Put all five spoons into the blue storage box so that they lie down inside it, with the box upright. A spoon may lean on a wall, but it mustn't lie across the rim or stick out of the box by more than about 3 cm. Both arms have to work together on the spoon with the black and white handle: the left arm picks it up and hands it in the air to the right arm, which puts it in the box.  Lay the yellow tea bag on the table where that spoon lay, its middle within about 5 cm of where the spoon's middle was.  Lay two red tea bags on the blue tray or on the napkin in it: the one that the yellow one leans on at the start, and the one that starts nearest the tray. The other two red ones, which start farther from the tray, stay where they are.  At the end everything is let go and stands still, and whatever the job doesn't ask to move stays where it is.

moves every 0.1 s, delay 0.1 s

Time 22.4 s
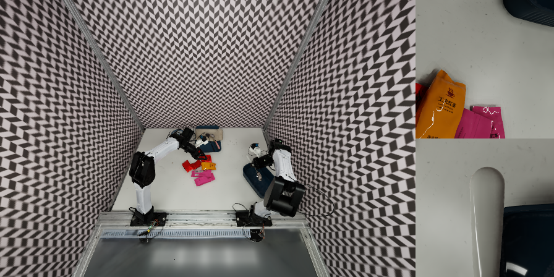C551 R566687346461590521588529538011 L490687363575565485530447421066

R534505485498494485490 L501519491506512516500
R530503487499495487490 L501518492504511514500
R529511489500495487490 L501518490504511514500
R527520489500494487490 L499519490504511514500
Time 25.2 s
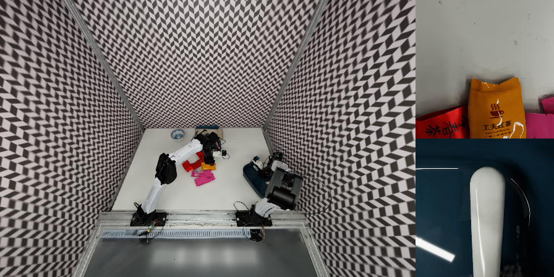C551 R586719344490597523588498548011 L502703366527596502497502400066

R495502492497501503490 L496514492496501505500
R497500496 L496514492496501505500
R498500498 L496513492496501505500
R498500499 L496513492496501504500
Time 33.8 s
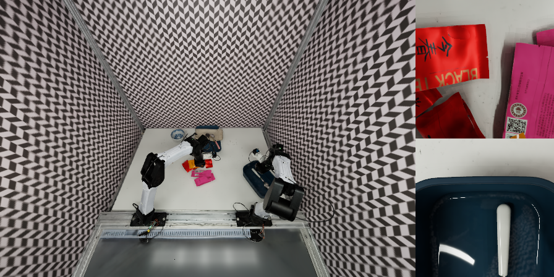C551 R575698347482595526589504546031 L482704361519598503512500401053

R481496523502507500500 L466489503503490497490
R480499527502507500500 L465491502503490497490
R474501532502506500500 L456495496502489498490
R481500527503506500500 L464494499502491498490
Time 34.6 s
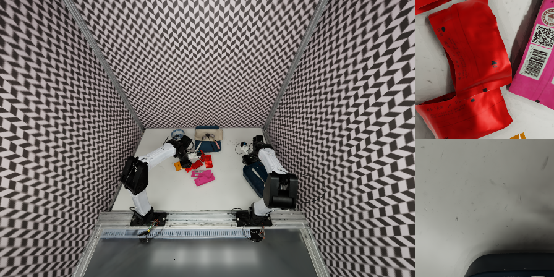C551 R557697361482595526590506542031 L458703360519598508531502405053

R481499530504506500500 L465495497502492498490
R480499531505506500500 L465496496502493498490
R473499535505506500500 L458498493501492499490
R478499529504505500500 L466496495501494499490
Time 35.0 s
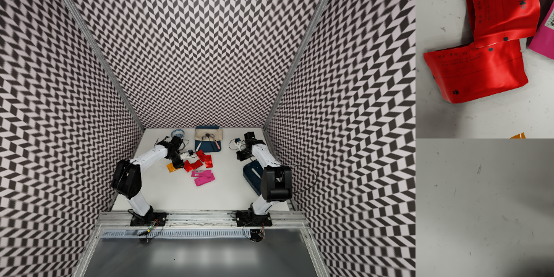C551 R549698369483595527591505540031 L445704359518598510541502409053

R479499530504506500500 L467496495501494498490
R479499532504506500500 L465498494501494498490
R473499536505505500500 L458499491501493498490
R478500529504504500500 L466498493501494498490
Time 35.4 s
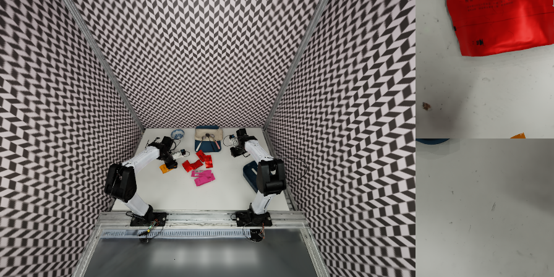C551 R540698377483594529592505538031 L433704359517598512549503413053

R478500528504505500500 L469497493501495498490
R478499530504505500500 L468498493501495498490
R473500535504505500500 L462500491500494498490
R478501527503504500500 L468499492500495498490
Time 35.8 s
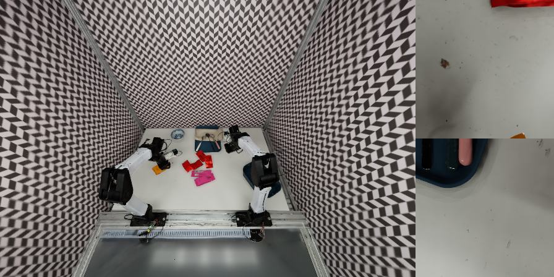C551 R532699386484594531593504536031 L420704358515598514557503418053

R479502525502505500500 L470499492501496498490
R479502526501505500500 L469500490500495497490
R474501532502505500500 L462500489500494497490
R479503524502504500500 L469500491500495498490
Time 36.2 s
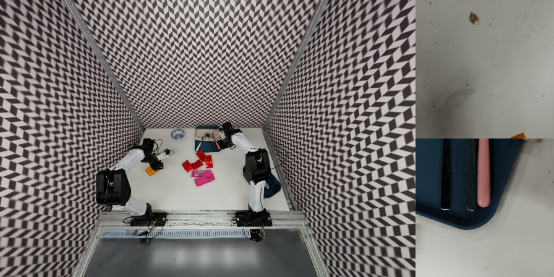C551 R523699395483593533594505534031 L408704357514598516564504423053

R479507522501504499500 L474507490500496498490
R479508524500504499500 L475514490500496497490
R475508530501505499500 L472519490500495497490
R480509523501504499500 L476516493501496498490
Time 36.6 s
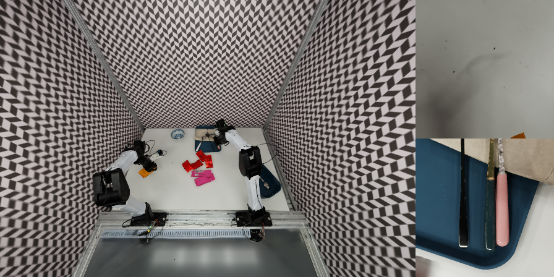C551 R514699403483592535595505532031 L397706356512598517570504429053

R488515514500504499500 L488521496
R495518511499503499500 L497526497500501497490
R497519513500503499500 L500528497499501497490
R497518514 L499525497499500497490
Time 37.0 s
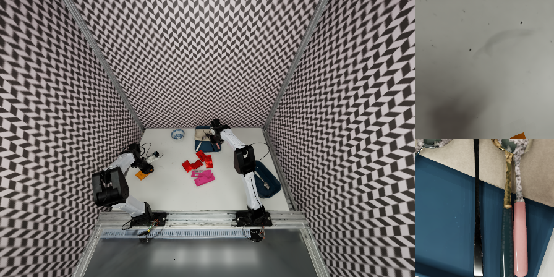C551 R508703408484592535595505530031 L391712355511598518573504431053

R497515512 L500519499
R497511511 L500516498
R497509510 L501515497500500497490
R497508509 L501515496499500497490
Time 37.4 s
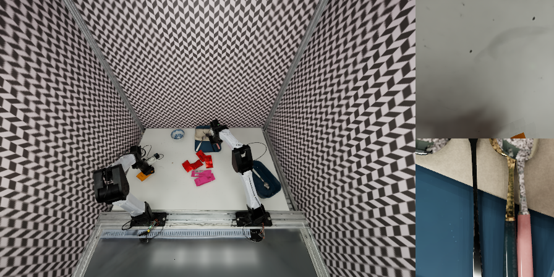C551 R507708410484593534595505529031 L390717355511598519573505431053

R497509510 L501515495499500497490
R497510510 L502515495499500497490
R498509508 L502513494499500497490
R499507506 L503509494499500497490
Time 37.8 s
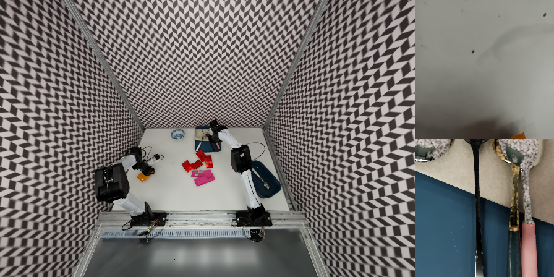C551 R506709411484593534595505529031 L390719355511598519573505432053

R500504506 L503507494499500497490
R501503506 L503506494498500496490
R501503506 L504506493498500496490
R501504505 L504506493498501496490
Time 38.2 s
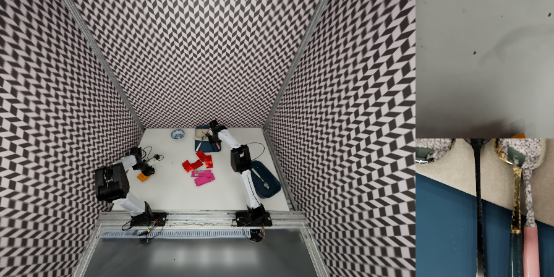C551 R505710412484593534595505529031 L389720356511597520573506432053

R501504505 L504505493498501497490
R501504505 L504505493498501497490
R501504505 L504505493498500497490
R501504505 L504505493498500497490
